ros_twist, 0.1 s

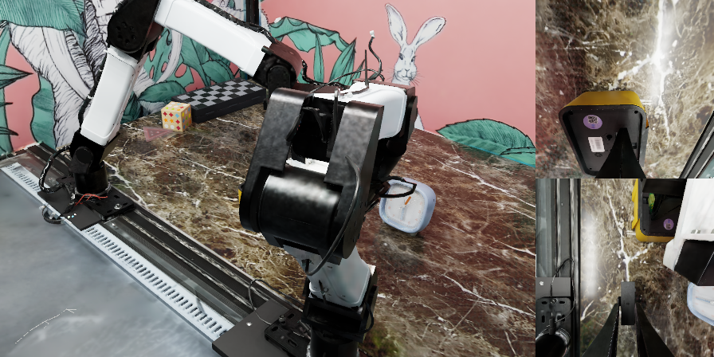R 147 -191 108, 8 41 -91, 100 1 10, 19. L 206 -36 57, -1 -5 -100, -100 -2 1, 0. Camera -406 -567 579, 62 59 -51, 69 -73 0

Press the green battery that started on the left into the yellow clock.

right_twist: {linear: {x: 0.000, y: 0.000, z: 0.000}, angular: {x: 0.00, y: 0.00, z: 0.00}}
right_gripper: {position: 0.017}
left_twist: {linear: {x: -0.003, y: 0.033, z: -0.005}, angular: {x: 0.03, y: 0.02, z: 0.00}}
left_gripper: {position: 0.000}
